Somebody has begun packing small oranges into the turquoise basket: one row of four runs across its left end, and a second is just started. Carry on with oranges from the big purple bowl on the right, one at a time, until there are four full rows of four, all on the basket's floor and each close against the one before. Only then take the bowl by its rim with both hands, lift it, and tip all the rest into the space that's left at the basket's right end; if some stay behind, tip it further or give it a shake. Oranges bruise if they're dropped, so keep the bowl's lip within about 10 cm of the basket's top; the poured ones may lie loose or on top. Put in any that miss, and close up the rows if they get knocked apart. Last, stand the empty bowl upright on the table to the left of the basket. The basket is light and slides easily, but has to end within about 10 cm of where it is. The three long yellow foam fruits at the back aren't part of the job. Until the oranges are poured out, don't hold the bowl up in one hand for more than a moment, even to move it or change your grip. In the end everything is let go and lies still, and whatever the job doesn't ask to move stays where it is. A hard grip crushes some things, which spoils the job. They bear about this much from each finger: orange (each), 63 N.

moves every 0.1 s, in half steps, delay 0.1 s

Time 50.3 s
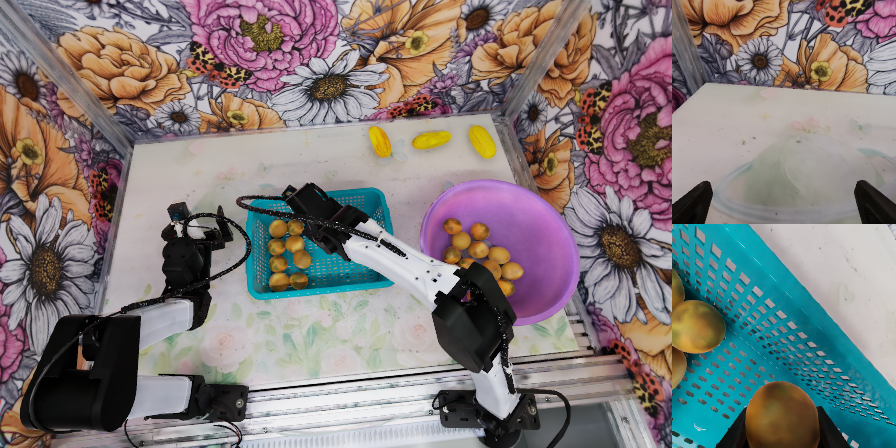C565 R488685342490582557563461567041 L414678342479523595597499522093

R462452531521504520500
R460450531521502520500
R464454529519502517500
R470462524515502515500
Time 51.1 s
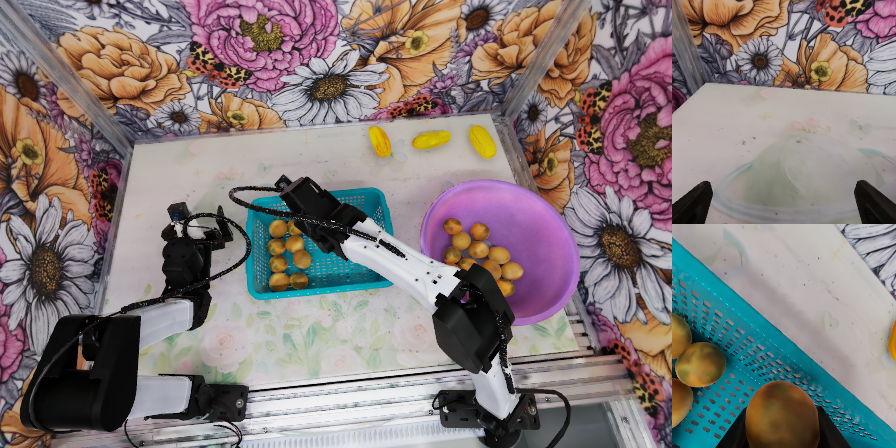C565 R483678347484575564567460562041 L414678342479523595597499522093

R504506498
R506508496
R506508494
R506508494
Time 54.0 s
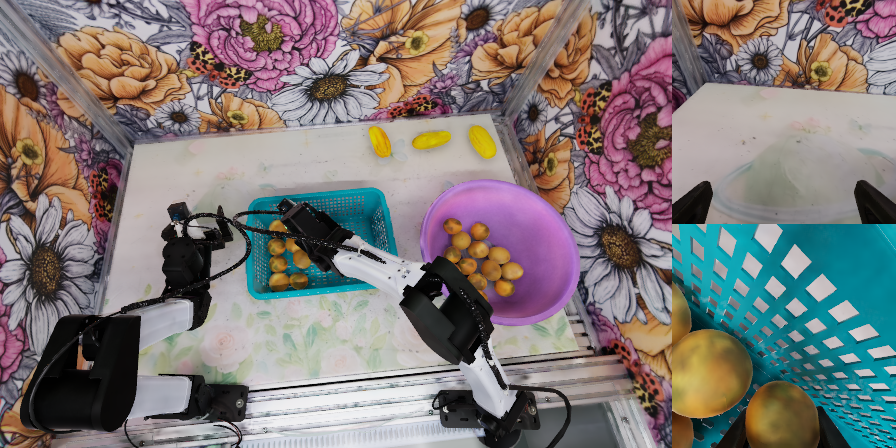C565 R481700345485575564567460563041 L414678342479523595597499522093

hold
hold
hold
R500500500500500500514
R500498500500500500511
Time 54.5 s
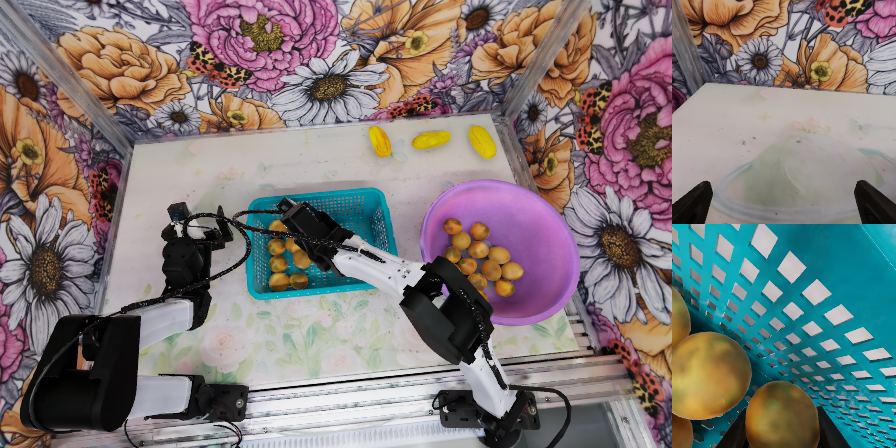C565 R481700345485575564567460563045 L414678342479523595597499522093

R500500500500500500506
R502504498
R507484484
R510460471
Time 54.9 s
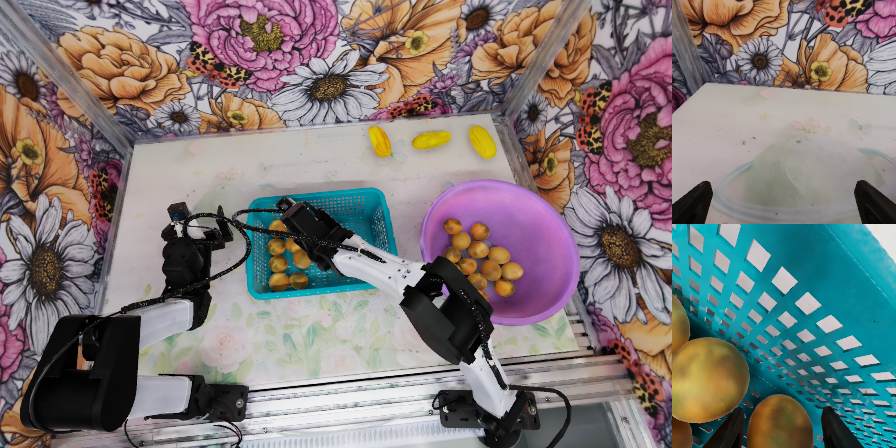C565 R480699345484575565568460562052 L414678342479523595597499522093

R521412461
R531364456
R566336453496506500500
R596332455492510499500
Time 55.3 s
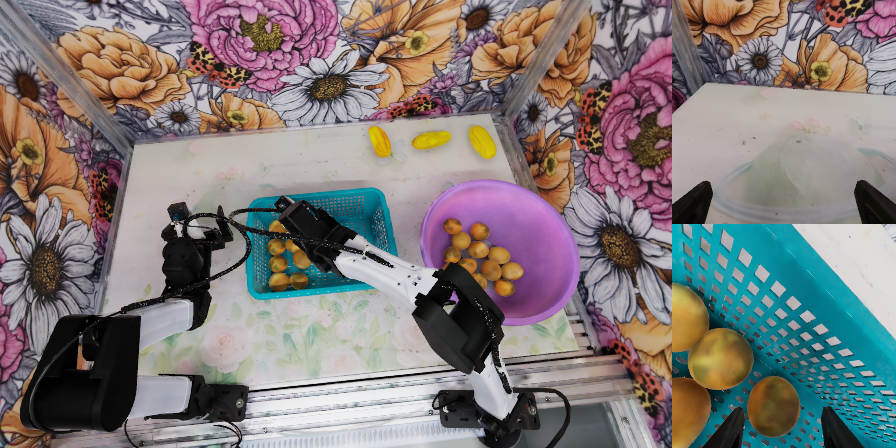C565 R482685341484575565568461562052 L414678342479523595597499522093

R638374450478522496500
R668418448466532496500
R693464444456538495500
R697490434452540495500
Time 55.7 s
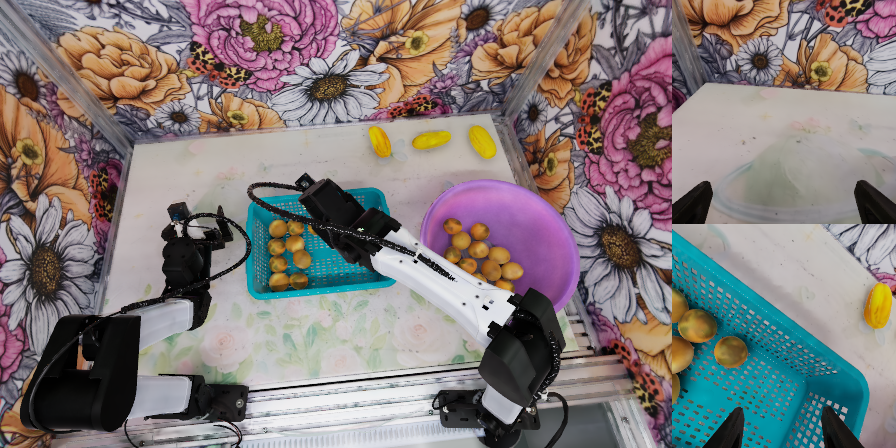C565 R502665338491578562577466554052 L414678342479523595597499522093

R696504422448538494500
R691506416448536496500
R687504413448534498500
R683502411448534500500
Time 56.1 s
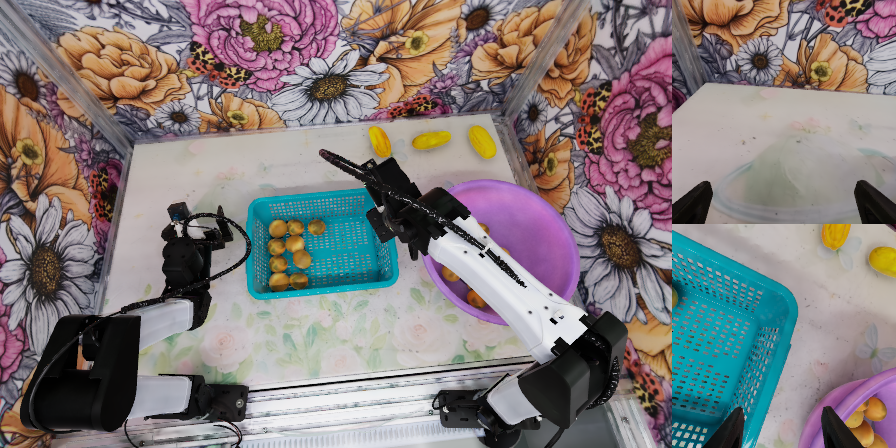C565 R532662333504588548588475540052 L414678342479523595597499522093

R679510407448534502500
R674518400446532502500
R664538394444530504504
R655554387444528504500
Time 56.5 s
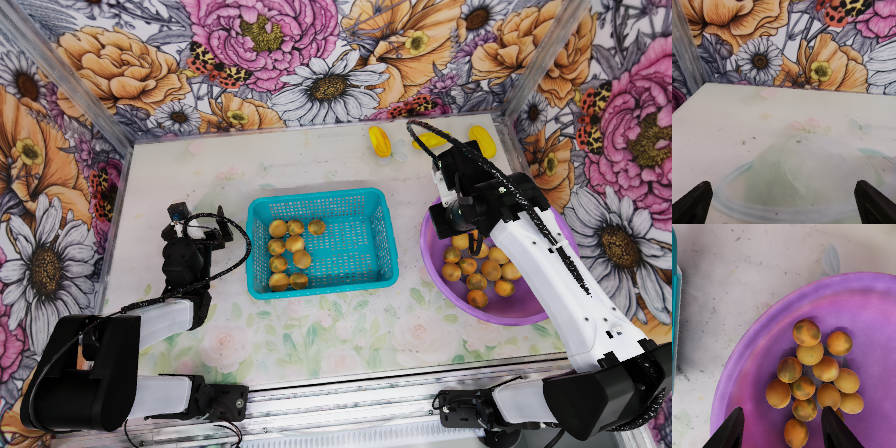C565 R562661327512595529596482521053 L414678342479523595597499522093

R637578382445528506500
R623590383447526508500
R596586395455522509500
R575578409461516509500
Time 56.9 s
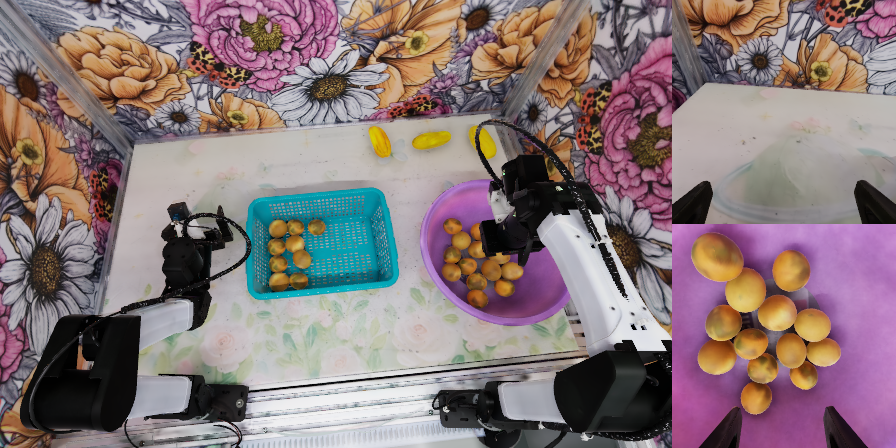C565 R587673314515599505599485503055 L414678342479523595597499522093

R543558431471508510500
R522546445475502510500
R505532458479498509500
R495526462481496509500
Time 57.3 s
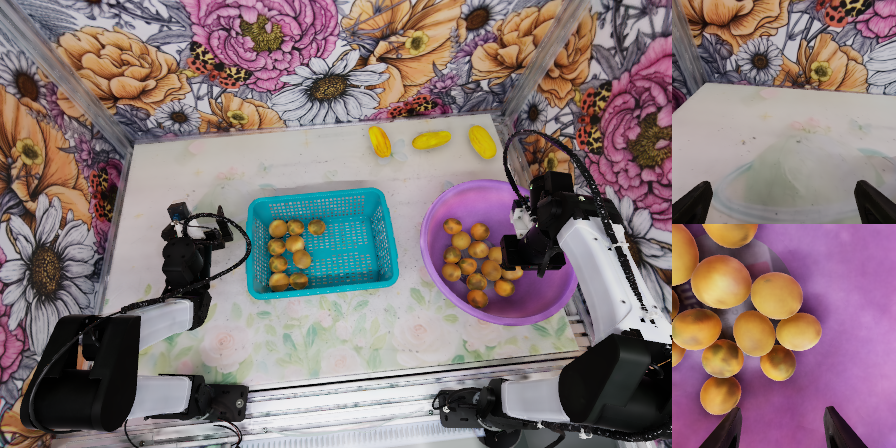C565 R594679310514599499599486498055 L414678342479523595597499522093

R491522461481496509500
R489520459481496509500
R489520457481498509500
R489520457481498509500
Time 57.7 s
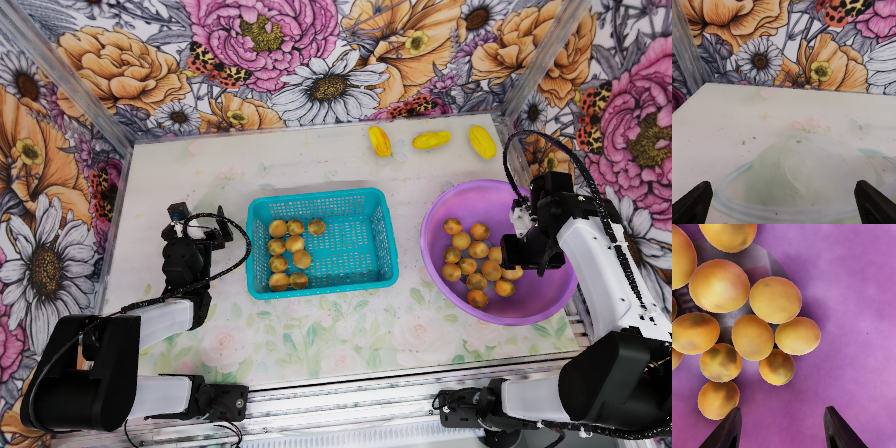C565 R594679310514599499599486498055 L414678342479523595597499522093

R491516463483498509500
R492508473487498507500
R493504483492498505500
R495504490
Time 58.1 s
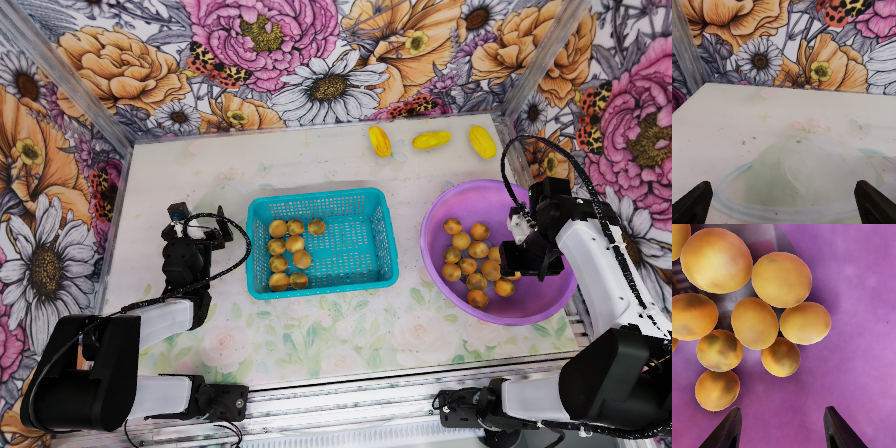C565 R593681306512599493599488500055 L414678342479523595597499522093

R498502494
hold
hold
hold
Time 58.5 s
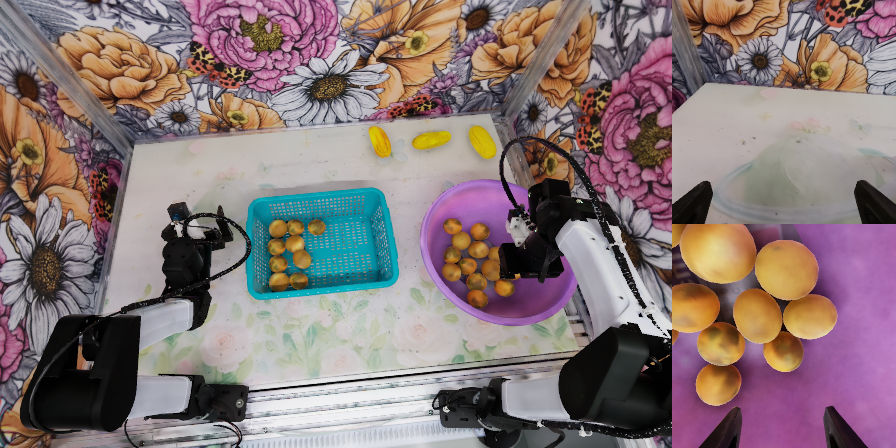C565 R593681305511599491599489501055 L414678342479523595597499522093

hold
R502522498
R504544496
R508572497
R512586505506500498500
R513576515510500497500
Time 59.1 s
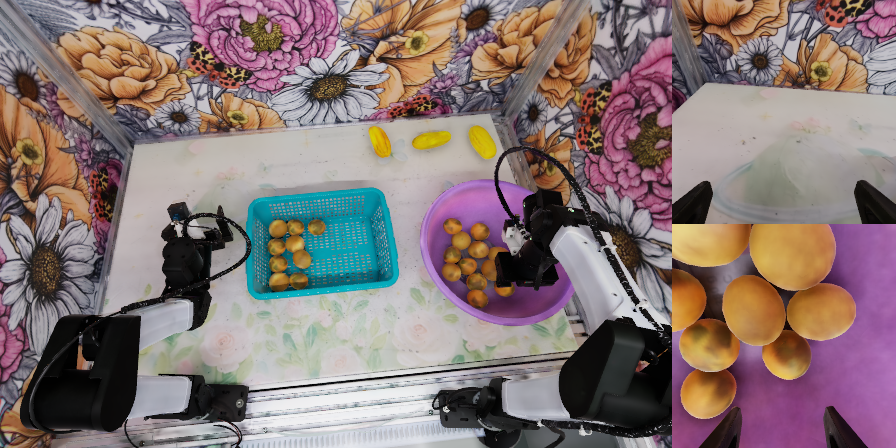C565 R593693300509599486600491500055 L414678342479523595597499522093

R513562521512500497500
R512542529514498497500
R512536527514498497500
R508524523510498497500
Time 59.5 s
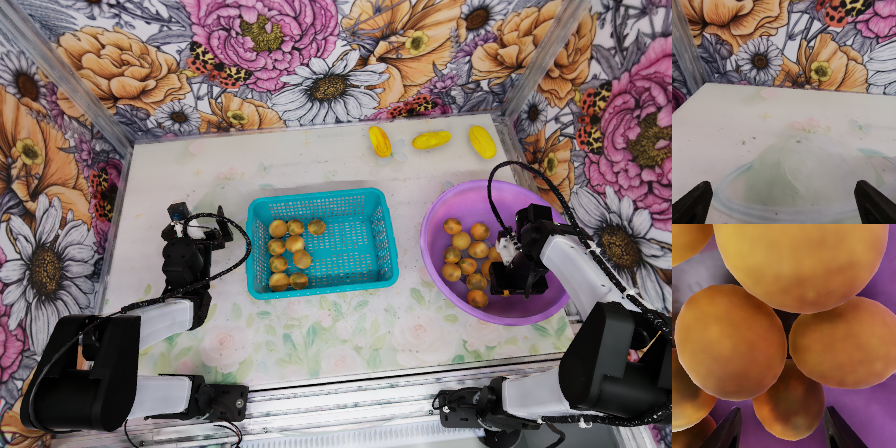C565 R594700301510599488600490500055 L414678342479523595597499522093

R507512519508500497500
R505502518508500499500
R503500514508500499500
R503500512506500498500
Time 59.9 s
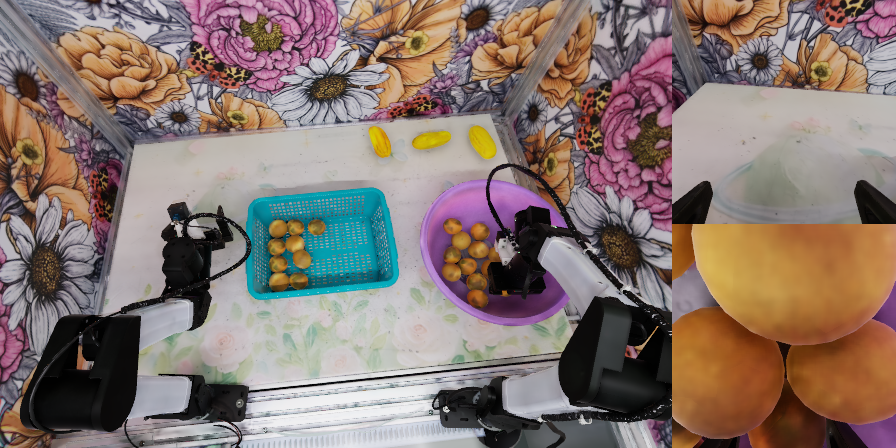C565 R595702302510599490599490500055 L414678342479523595597499522093

R503498510
R501498508
R502498506
R502498504
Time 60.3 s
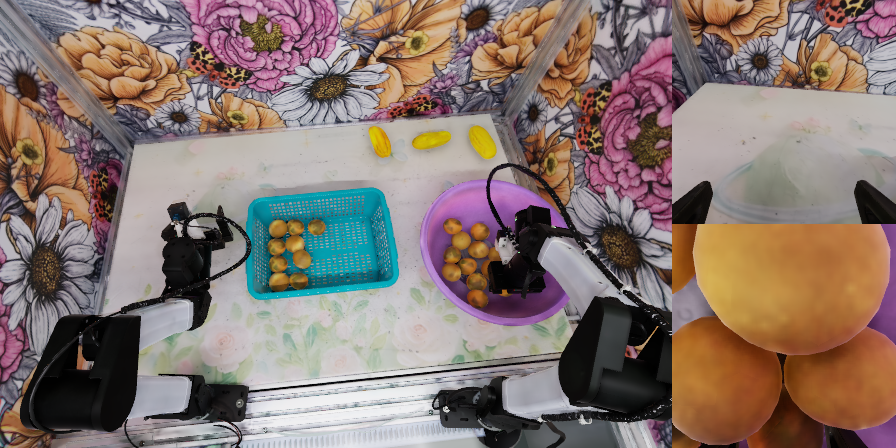C565 R595702303510599491599490500055 L414678342479523595597499522093

hold
hold
hold
R500496500500500500495
R500496500500500500495
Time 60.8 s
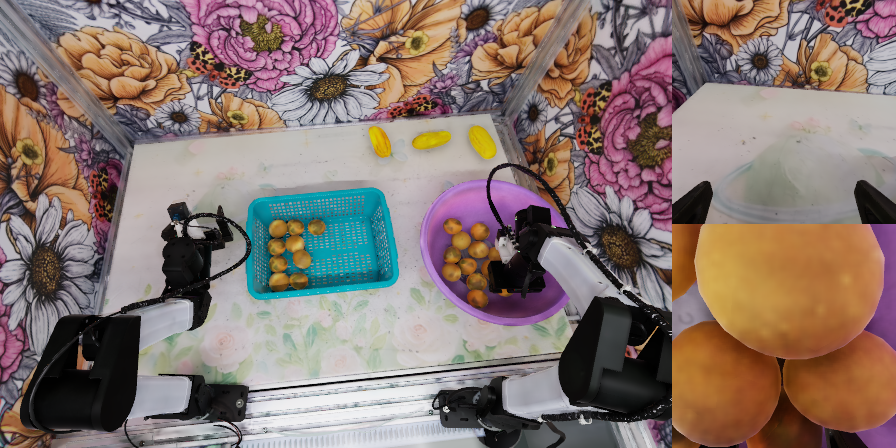C565 R595702303510599492599490500054 L414678342479523595597499522093

R500496500500500500492
R500498500500500500492
R500498500500500500492
R500496500500500500492
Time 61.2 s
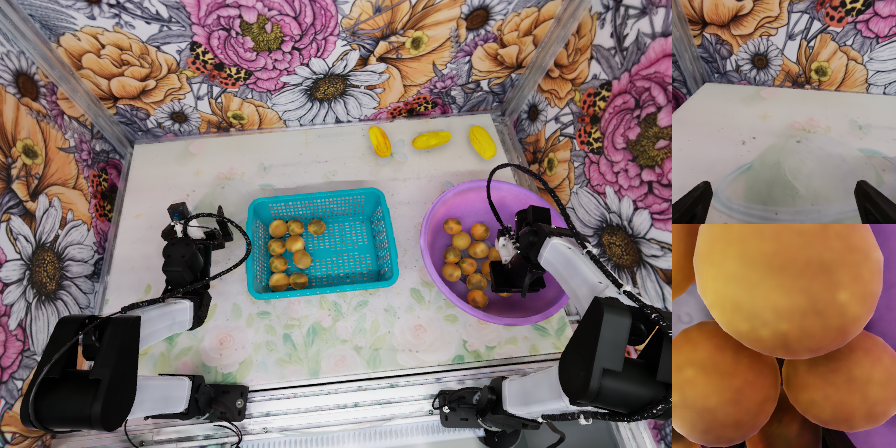C565 R595702303511599492599489500044 L414678342479523595597499522093

R496472502500500500492
R494446504500500500492
R479400511506498504495
R467364516513496509506
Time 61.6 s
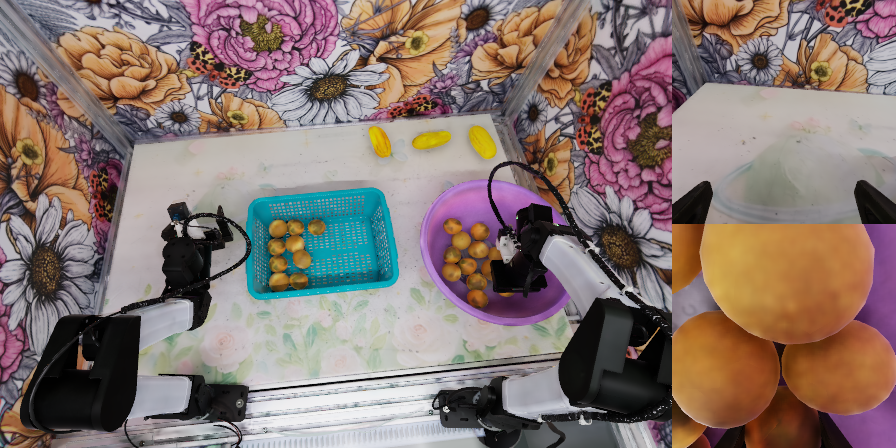C565 R595694305510599493599490500042 L414678342479523595597499522093

R443342516519492517500
R425336509520488524500
R399354507520486530500
R379368507520484534500
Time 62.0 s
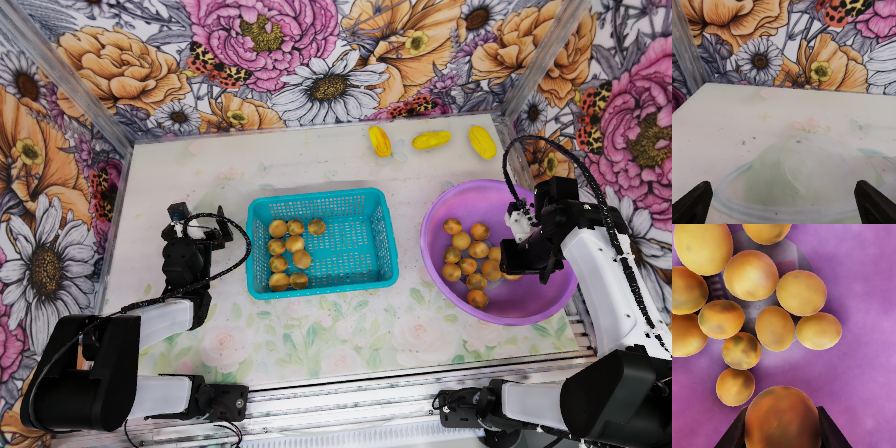C565 R585669310501600508600498507042 L414678342479523595597499522093

R351410515519486536500
R334442524523488538500
R323476533523490536500
R322490547529494536500
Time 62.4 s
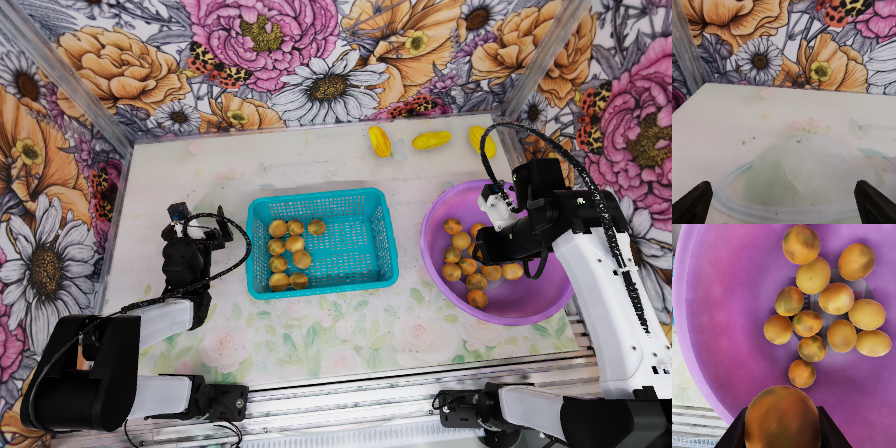C565 R563661311487598514598510519042 L414678342479523595597499522093

R323500559531498536500
R323504563533500539500
R320500573537500539500
R316502579537498539500
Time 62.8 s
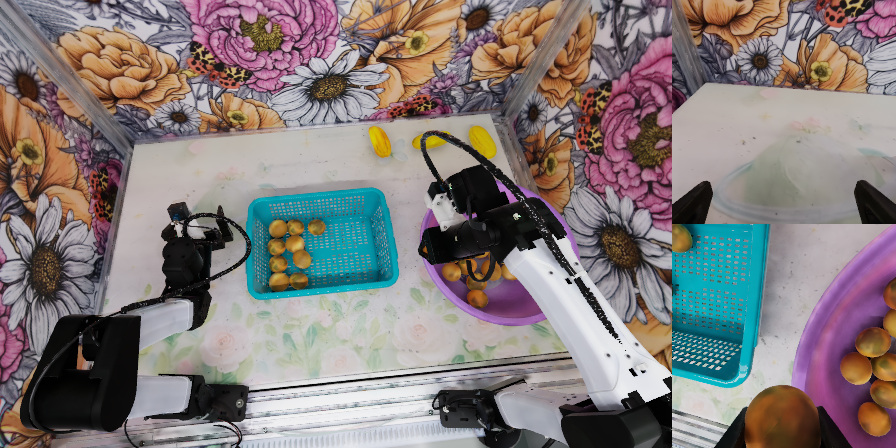C565 R537663315473593523594521528042 L414678342479523595597499522093

R312506583535498541500
R310504582537496541500
R314514581535498539500
R316522581535498537500
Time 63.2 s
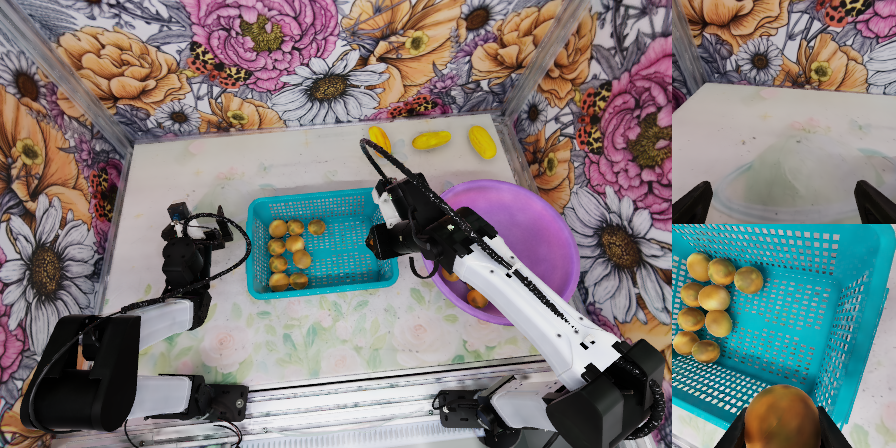C565 R510668321459586531588529536042 L414678342479523595597499522093

R340534575528502530500
R361536570524506524500
R397512563522508522500
R420484556522508522500
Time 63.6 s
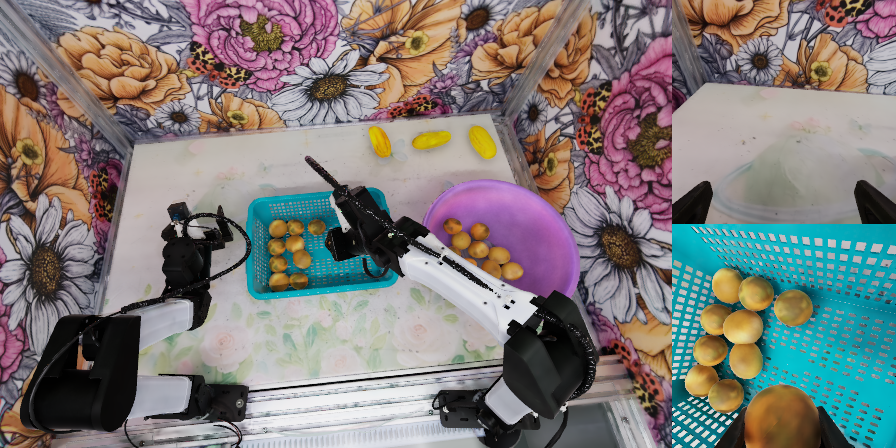C565 R491683325455584531587532539042 L414678342479523595597499522093

R440460552522508522500
R448456546521506520500
R455460539519504517500
R460468529517502515500
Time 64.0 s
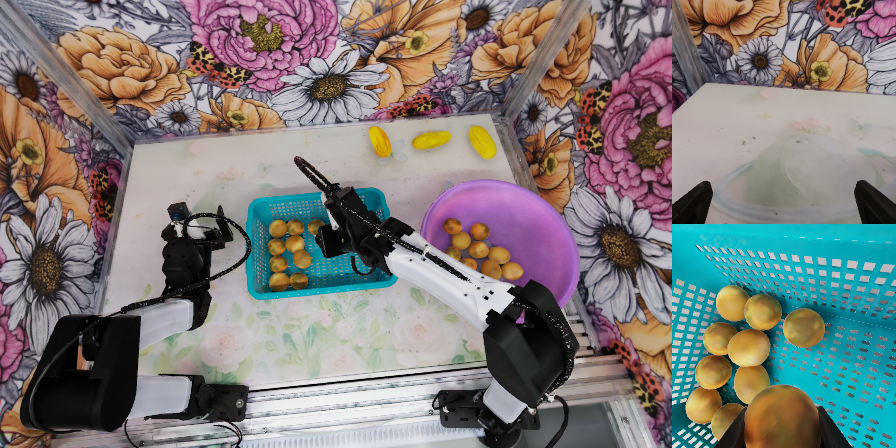C565 R488682328453581535586533538042 L414678342479523595597499522093

R464470527515502515500
R464470525515502515500
R466472526513502515500
R466472524513502513500
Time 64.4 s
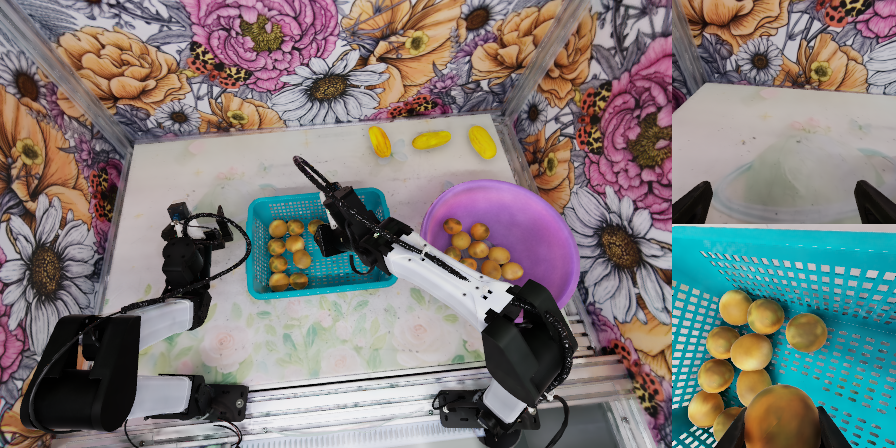C565 R487681329453580536586533538042 L414678342479523595597499522093

R470474522513502513500
R474474520511502511500
R485478517509502509500
R491486511506502504500
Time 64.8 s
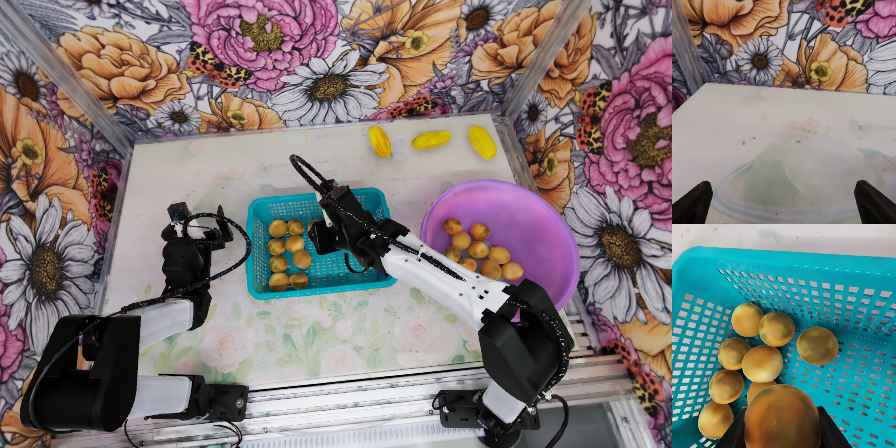C565 R484679331449576540585536539042 L414678342479523595597499522093

R498494506
hold
hold
hold
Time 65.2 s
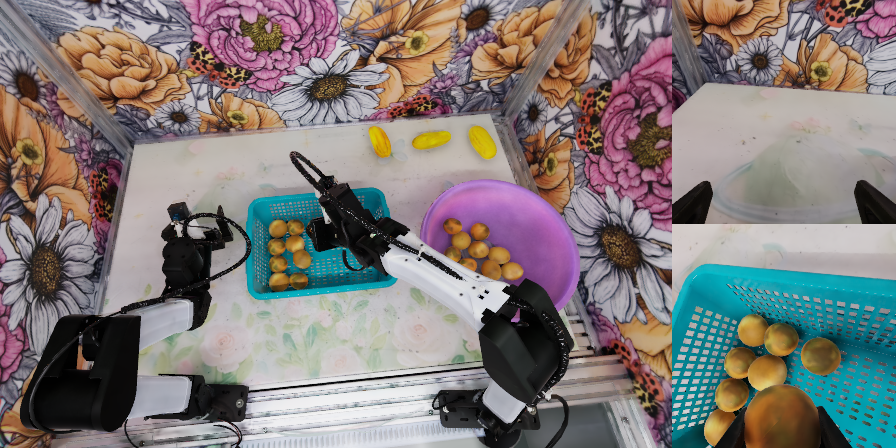C565 R483678332449575542585536539042 L414678342479523595597499522093

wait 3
R504524494
R507548490
R503582488
R503612486
R495604492
R488576499
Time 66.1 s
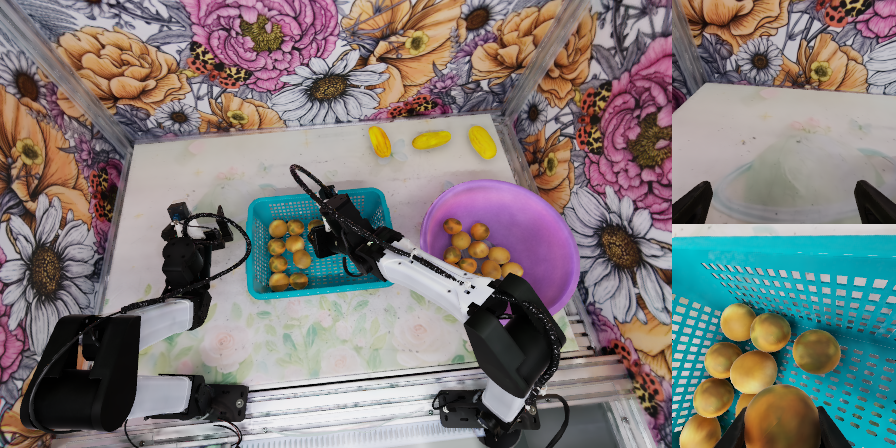C565 R484692331450577540585535539042 L414678342479523595597499522093

R486542505
R487524507504500504500
R492526503
R494530502
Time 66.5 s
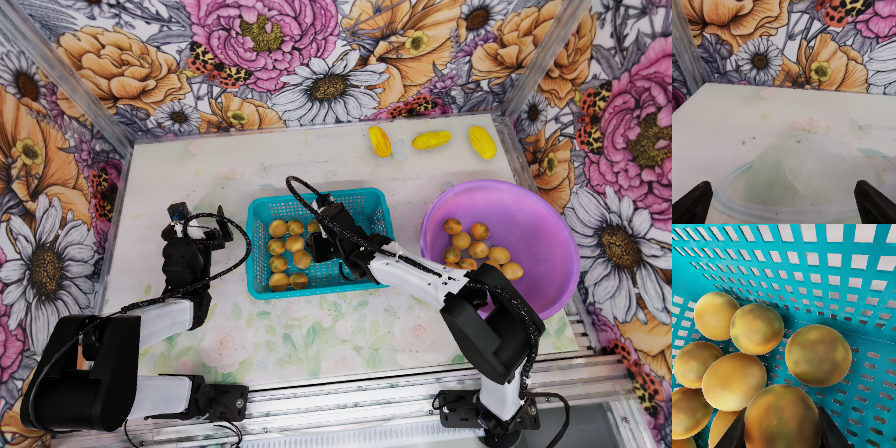C565 R481697332449576541585536540042 L414678342479523595597499522093

R496524498
R498516496
R500508498
R502504498
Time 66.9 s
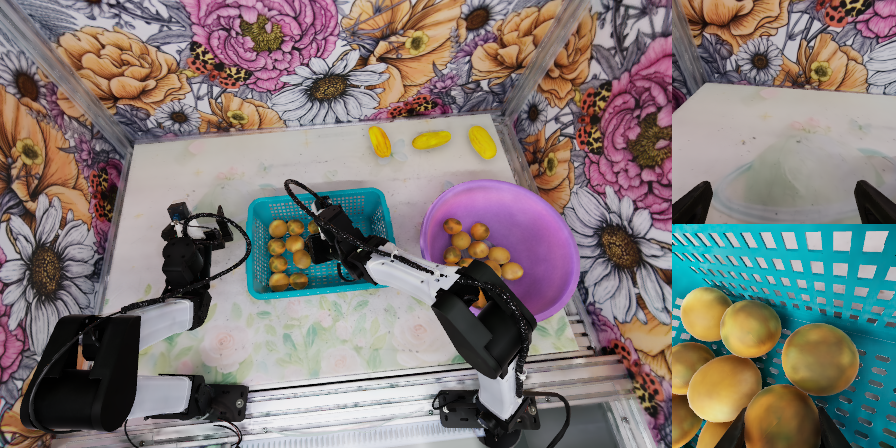C565 R480699332449576541585536540042 L414678342479523595597499522093

R502506496
R502506496
R504506496
R504508496
R504508496
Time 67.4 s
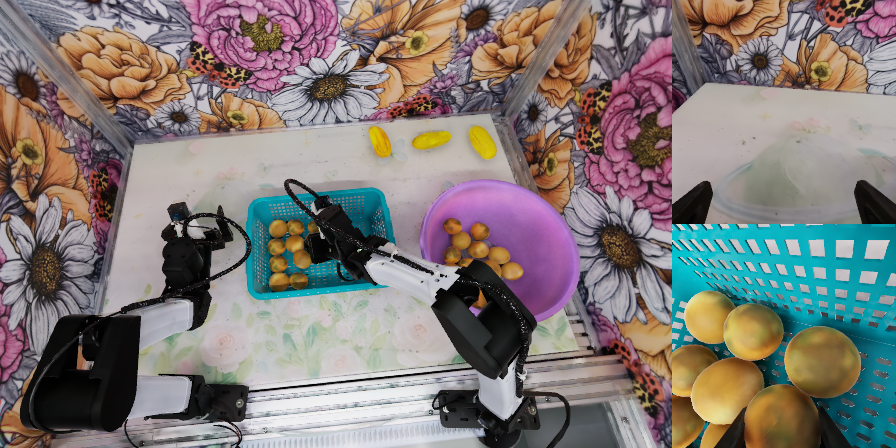C565 R480699332449575541584536540042 L414678342479523595597499522093

R504508494
R504508496
R504506496
hold
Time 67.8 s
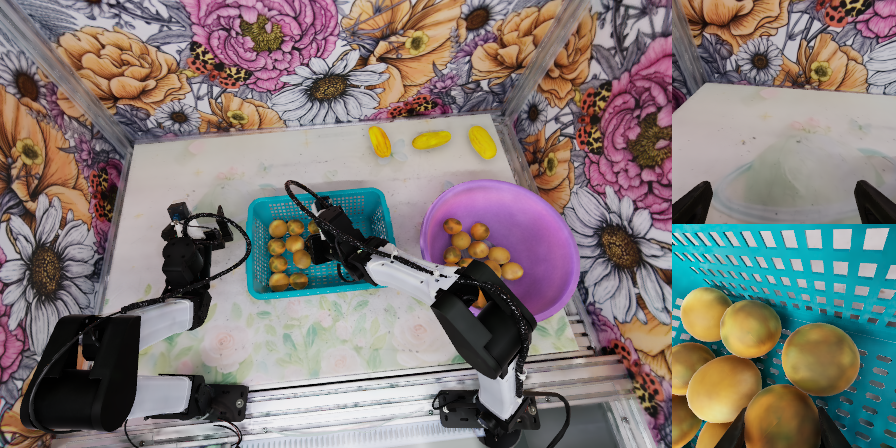C565 R480699332449575541585536540042 L414678342479523595597499522093

hold
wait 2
R500500500500500500514
R500500500500500500510
R500500500500500500506
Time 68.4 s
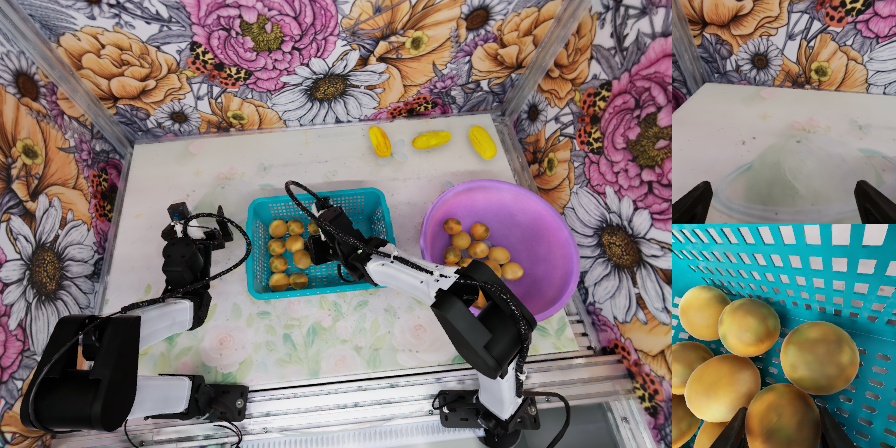C565 R480699332449575541584536540053 L414678342479523595597499522093

hold
R513480489
R523458482
R536408477
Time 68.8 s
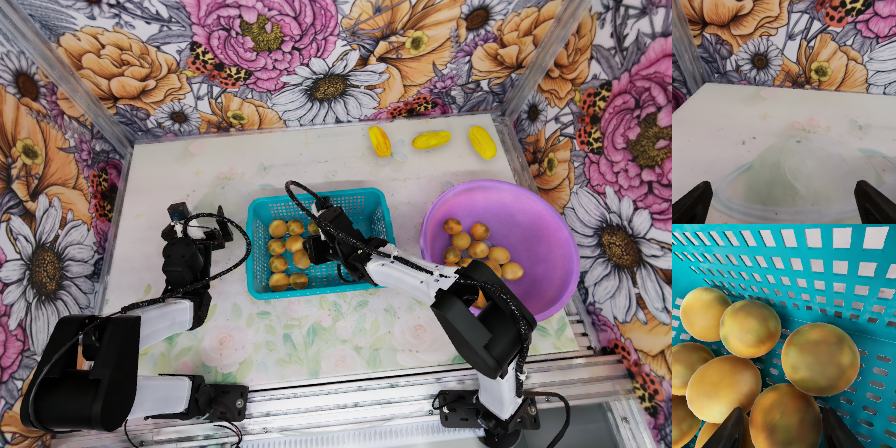C565 R481700331449576541585536539053 L414678342479523595597499522093

R544356477
R568328481500496500500
R592328481498494496500
R632370480493486481500
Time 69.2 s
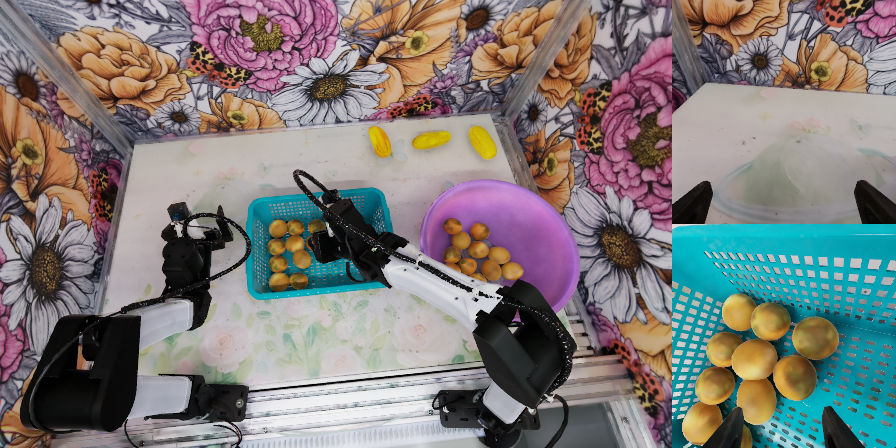C565 R489678329449575542585536539053 L414678342479523595597499522093

R661412468486478469500
R678454457481472461500
R682474449479466458500
R681476443479464460500
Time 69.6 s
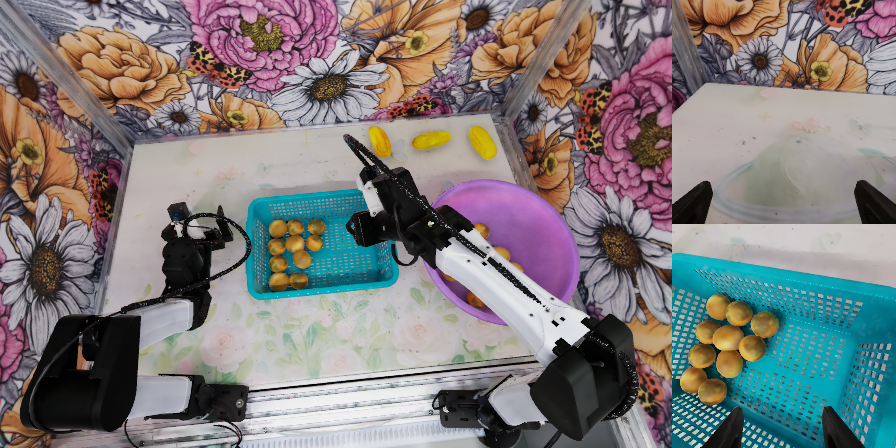C565 R515668330459583537587525542053 L414678342479523595597499522093

R677470441481460462500
R673464438483460465500
R671464436482458467500
R669474434480458466505
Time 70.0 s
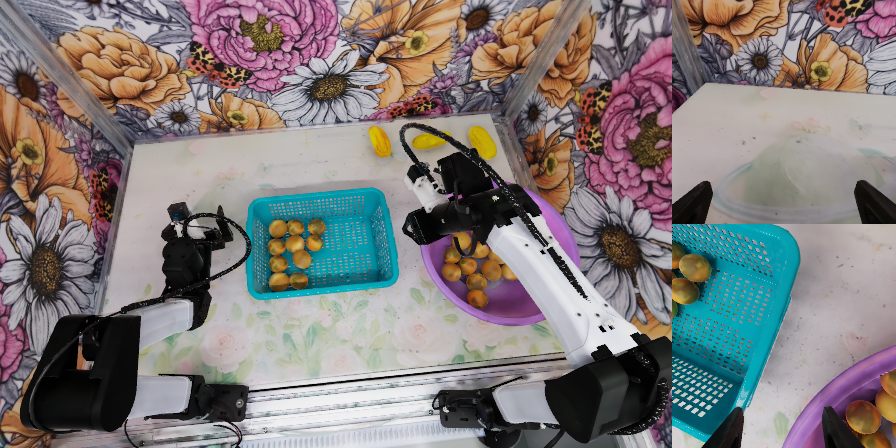C565 R544665327472592527586512549053 L414678342479523595597499522093

R669484432478456466505
R666508430477456464500
R664528430477456462500
R654556429475458464500
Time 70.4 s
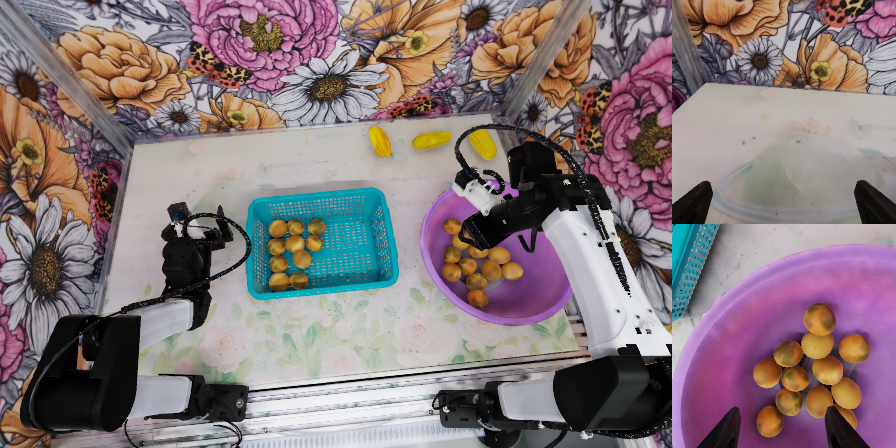C565 R573664323485597519580500560057 L414678342479523595597499522093

R648580429473458464500
R623586435472462468500
R604576449478466472500
R571552467485472481500
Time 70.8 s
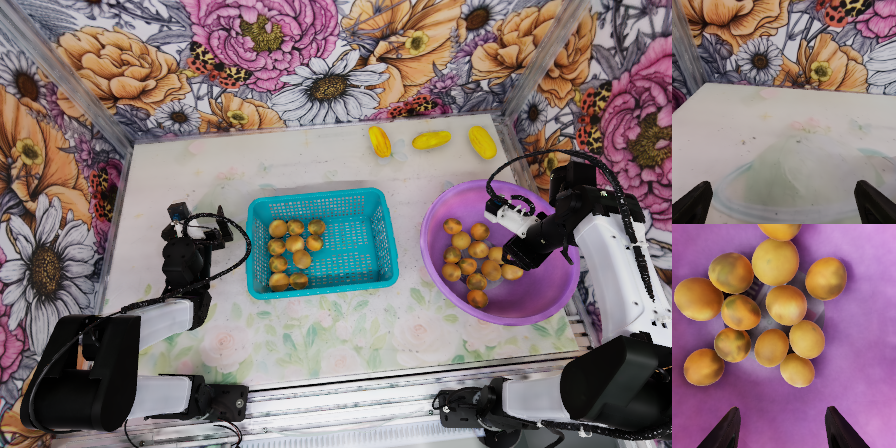C565 R594676315500600509571493570057 L414678342479523595597499522093

R548536471487478487500
R524520478488484495500
R510514477488490499500
R502512474488494503500
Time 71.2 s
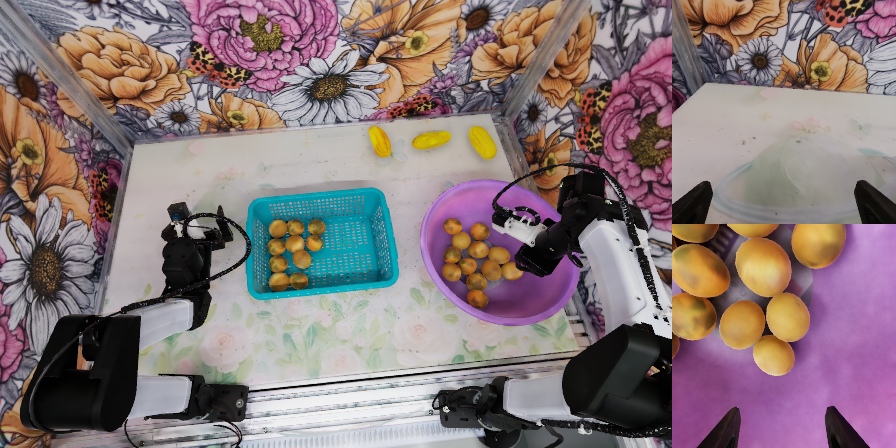C565 R600680315506599510565488575057 L414678342479523595597499522093

R498512472486496503500
R496510470486498505500
R496510468486498505500
R496510472486498505500
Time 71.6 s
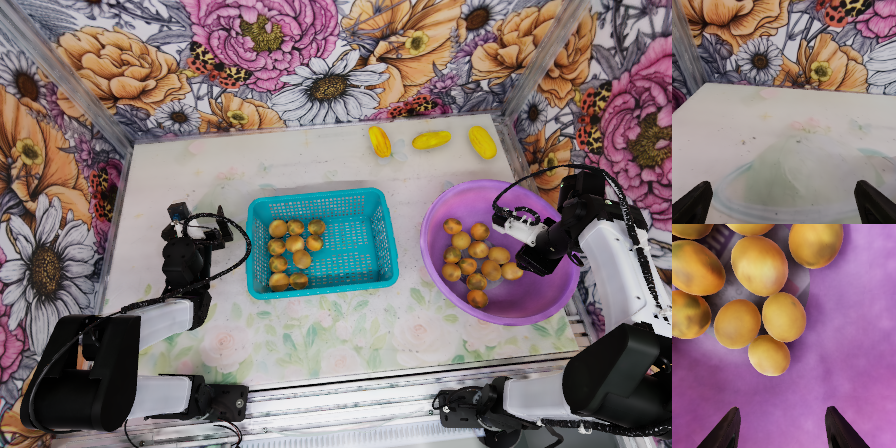C565 R601680315507599510564488576057 L414678342479523595597499522093

R496508476488498503500
R495504484492500503500
R495500492
R498500496
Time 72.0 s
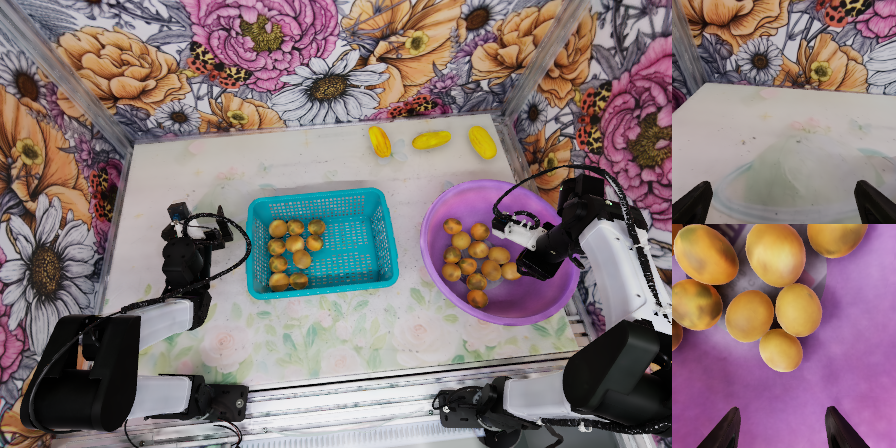C565 R601681312505600505563493577057 L414678342479523595597499522093

hold
hold
hold
R500522504
R502544504
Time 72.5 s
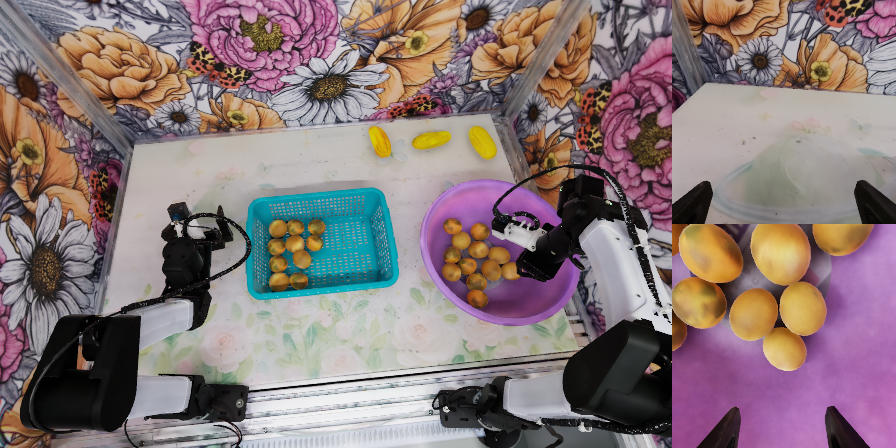C565 R600681312505600504563494577057 L414678342479523595597499522093

R503572508
R507588517
R510578525508500497500
R512560529512500497500
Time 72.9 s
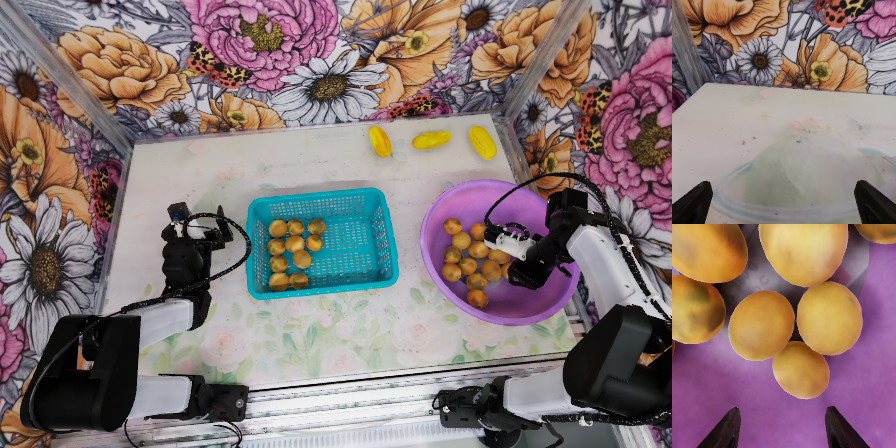C565 R600695309503600499564499577057 L414678342479523595597499522093

R512542533514500495500
R506540523508500499500
R501532514
R498520506
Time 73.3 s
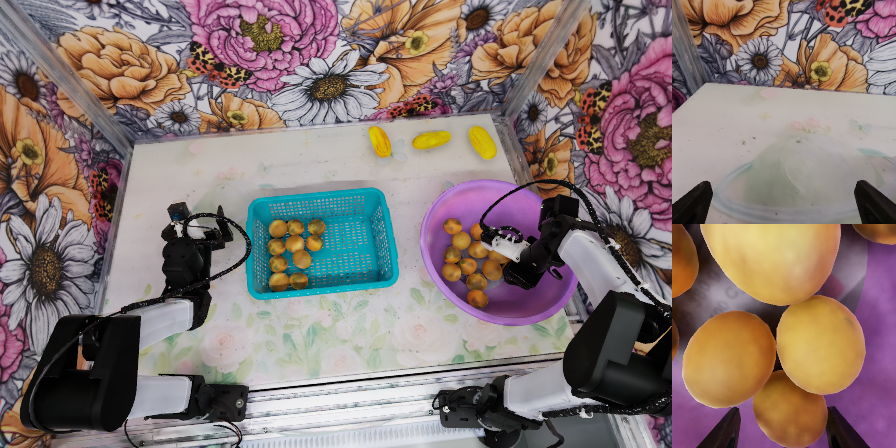C565 R602700313506600504564493577057 L414678342479523595597499522093

R498508504
R498502504
R496502504
R496502504
R496502504
R498502504
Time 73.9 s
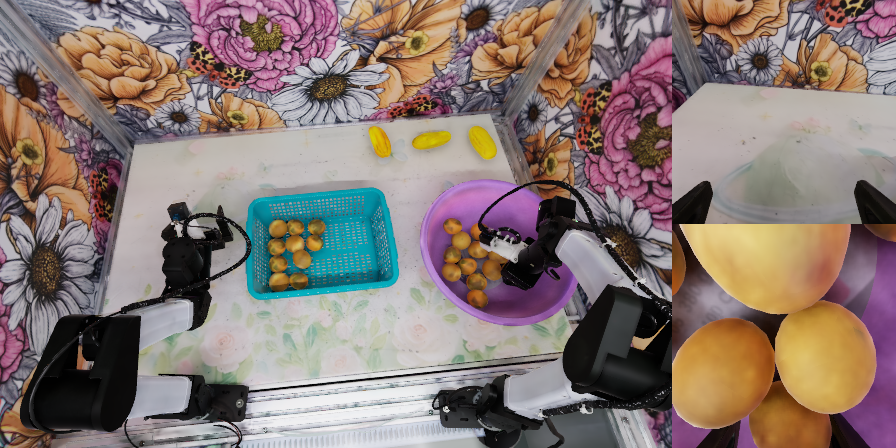C565 R602701313506600504564494577057 L414678342479523595597499522093

hold
R498500502502498500495
R500500502502498500495
R500500500500498500492
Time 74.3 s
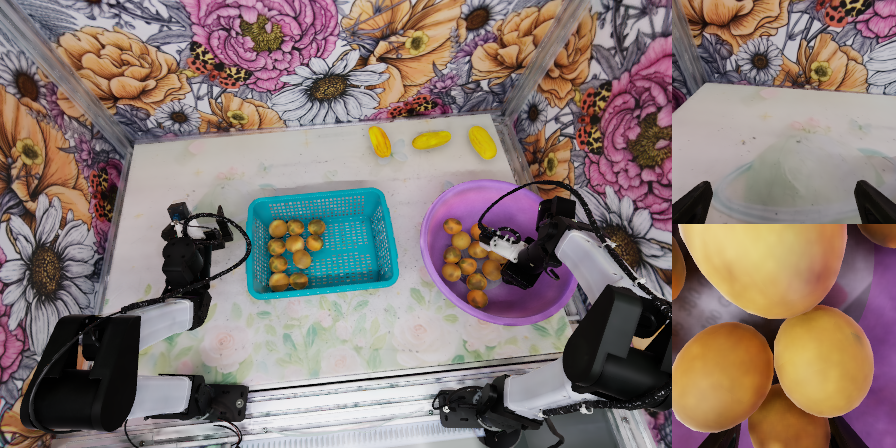C565 R602701313505600505564493577053 L414678342479523595597499522093

R498500498500500500492
R498500496498500500492
R496498494498500500492
R497474492498500500492
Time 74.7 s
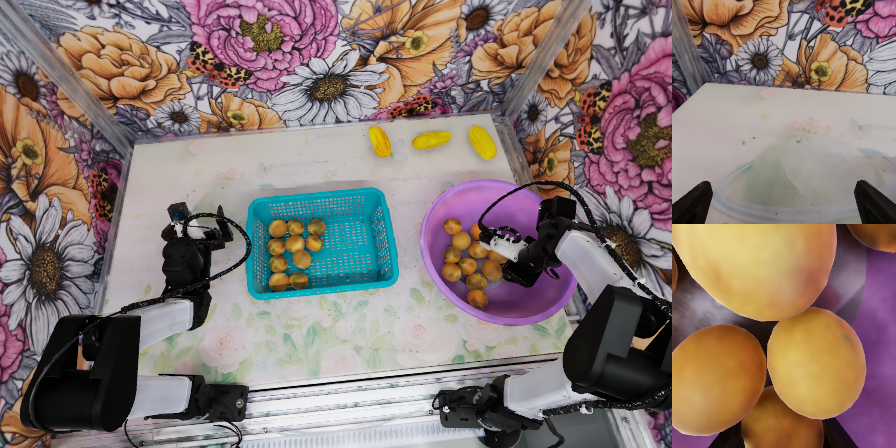C565 R602701314505600506564492577046 L414678342479523595597499522093

R497448492498500500492
R480404493498502502495
R468360500502502502495
R447328514510504503506
